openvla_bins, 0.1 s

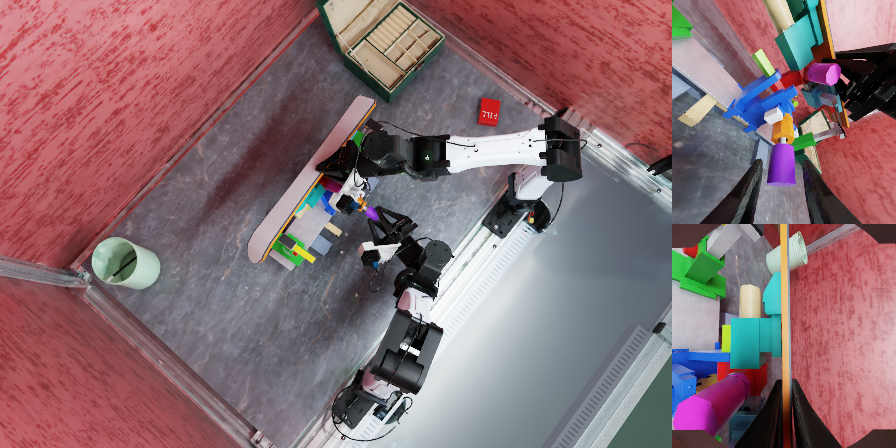R -29 -120 1140, -89 5 44, -42 -47 -78, 8. L 96 -17 1223, -65 -72 27, 31 -57 -76, 39. Camera 1323, 0 -20 -98

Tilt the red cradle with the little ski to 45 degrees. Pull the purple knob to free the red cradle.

128 128 128 128 128 128 0 128 128 128 128 128 128 113
